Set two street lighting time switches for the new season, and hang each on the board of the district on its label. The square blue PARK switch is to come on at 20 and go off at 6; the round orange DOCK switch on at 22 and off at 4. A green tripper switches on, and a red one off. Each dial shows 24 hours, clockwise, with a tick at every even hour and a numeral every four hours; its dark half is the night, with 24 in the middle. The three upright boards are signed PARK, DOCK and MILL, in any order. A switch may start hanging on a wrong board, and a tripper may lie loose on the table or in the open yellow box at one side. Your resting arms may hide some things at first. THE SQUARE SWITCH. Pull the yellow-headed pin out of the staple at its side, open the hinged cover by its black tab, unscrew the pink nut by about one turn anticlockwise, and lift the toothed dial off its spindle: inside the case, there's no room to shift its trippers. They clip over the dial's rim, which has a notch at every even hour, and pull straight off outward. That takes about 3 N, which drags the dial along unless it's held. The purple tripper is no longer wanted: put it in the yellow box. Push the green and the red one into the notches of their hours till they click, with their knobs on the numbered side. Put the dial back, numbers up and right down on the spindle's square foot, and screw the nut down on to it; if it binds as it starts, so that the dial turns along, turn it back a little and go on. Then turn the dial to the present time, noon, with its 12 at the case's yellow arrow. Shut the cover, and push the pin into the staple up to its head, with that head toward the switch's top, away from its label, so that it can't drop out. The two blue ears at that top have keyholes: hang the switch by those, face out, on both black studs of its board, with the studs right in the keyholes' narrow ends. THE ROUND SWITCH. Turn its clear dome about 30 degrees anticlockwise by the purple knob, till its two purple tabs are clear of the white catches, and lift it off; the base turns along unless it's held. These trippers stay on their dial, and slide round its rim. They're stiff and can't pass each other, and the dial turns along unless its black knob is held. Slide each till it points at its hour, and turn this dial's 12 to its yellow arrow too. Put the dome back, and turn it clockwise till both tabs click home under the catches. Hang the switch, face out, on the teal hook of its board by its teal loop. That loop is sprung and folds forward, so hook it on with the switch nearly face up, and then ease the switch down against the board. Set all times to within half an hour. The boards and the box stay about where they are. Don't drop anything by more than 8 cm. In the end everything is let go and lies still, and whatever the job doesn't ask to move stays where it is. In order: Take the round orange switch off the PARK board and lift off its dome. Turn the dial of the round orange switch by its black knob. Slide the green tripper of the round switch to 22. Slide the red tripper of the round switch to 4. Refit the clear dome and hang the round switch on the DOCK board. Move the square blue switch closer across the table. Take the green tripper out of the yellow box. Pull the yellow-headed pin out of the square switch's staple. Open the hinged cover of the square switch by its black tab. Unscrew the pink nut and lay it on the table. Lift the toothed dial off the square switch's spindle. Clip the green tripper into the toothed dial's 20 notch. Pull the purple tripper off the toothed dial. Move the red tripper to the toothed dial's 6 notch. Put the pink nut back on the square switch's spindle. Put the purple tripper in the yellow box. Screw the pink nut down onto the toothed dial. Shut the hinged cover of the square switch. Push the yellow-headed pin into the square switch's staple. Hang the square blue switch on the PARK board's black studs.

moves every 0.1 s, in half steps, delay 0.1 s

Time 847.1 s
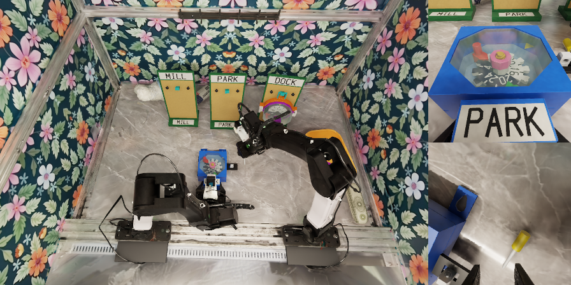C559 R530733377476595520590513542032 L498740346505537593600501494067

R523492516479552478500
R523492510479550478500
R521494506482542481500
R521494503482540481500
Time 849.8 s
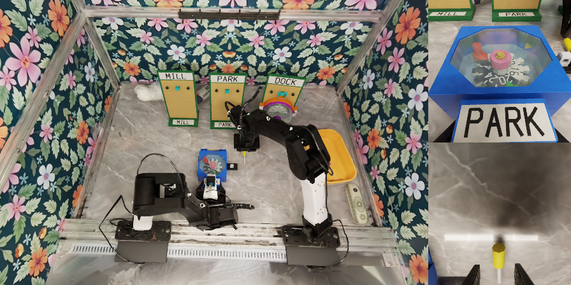C559 R533740382501600507600499498032 L498740346505537593600501494067

R503526503
R504526501
R507526501
R507528501
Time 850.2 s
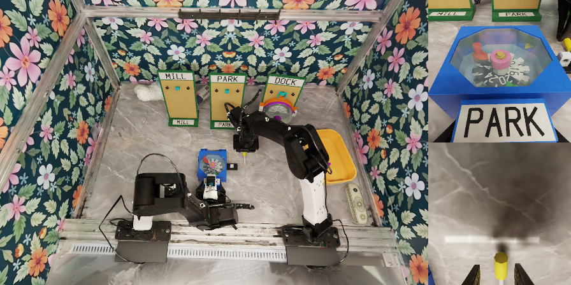C559 R533743382501600508600499498032 L498740346505537593600501494067

R508526500
R507520498
R507514498
R507512498
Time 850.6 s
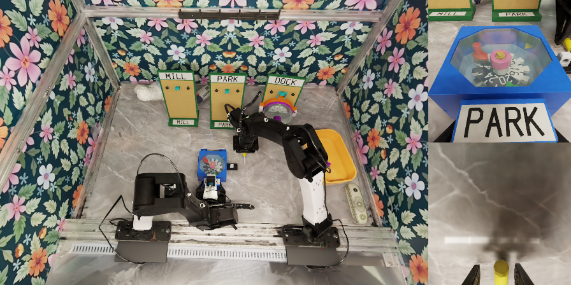C559 R533745383501600508600500498032 L498740346505537593600501494067

R507512498
R508512497
R507510498
R504506498
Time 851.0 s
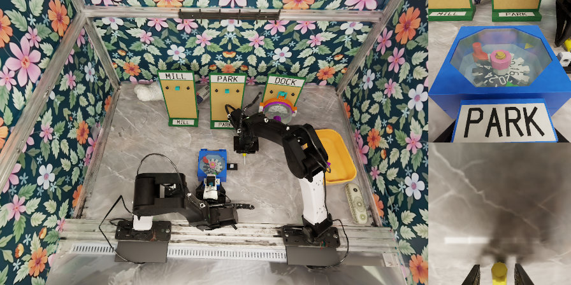C559 R533746382501600508600499497032 L498740346505537593600501494067

hold
hold
hold
hold
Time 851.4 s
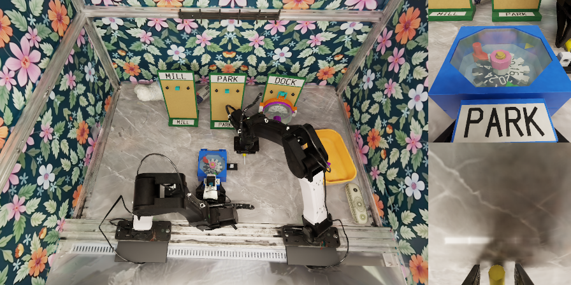C559 R534747382501600508600499497032 L498740346505537593600502494067

hold
R500498500500500500474
R500498500500500500474
R500498500500500500487
R500498500500500500494
